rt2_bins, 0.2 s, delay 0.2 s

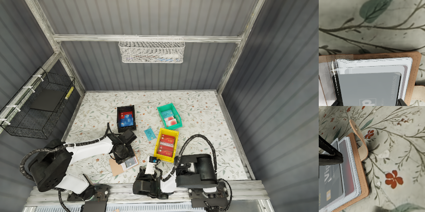R 117 47 13, 72 44 -53, 7 -81 -58, 0. L 175 127 26, 5 -10 -99, 43 -89 12, 55. Camera -131 -49 871, 64 -2 -77, -2 -100 0

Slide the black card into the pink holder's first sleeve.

0 128 127 127 126 128 128 255 127 129 130 112 120 129 112
